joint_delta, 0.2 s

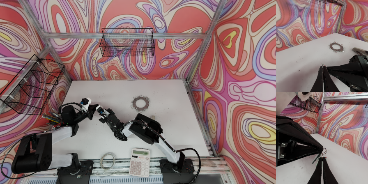R joints 62 132 69 64 23 -14, 341 182 133, 78 62 1, 60 -76 23, 2. L joints 4 78 22 41 43 11, 347 210 155, 74 -64 -21, -65 -76 2, 1. Camera -121 -65 873, 63 -1 -77, -2 -100 0

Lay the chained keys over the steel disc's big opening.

R497496498496492501498 L500501501499500500513
